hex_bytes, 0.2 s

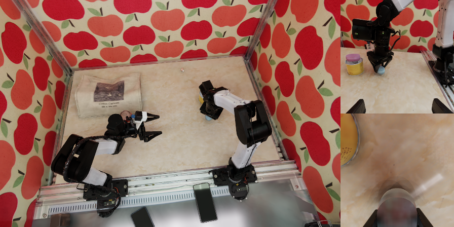R 200 948 504, 10 98 14, 84 0 -54, 41. L -71 809 381, 99 2 16, 16 -7 -98, 77. Camera 977, -2 88 48, 100 2 0

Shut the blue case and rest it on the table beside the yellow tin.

7FC80381F800800800ACF800800800800800800282
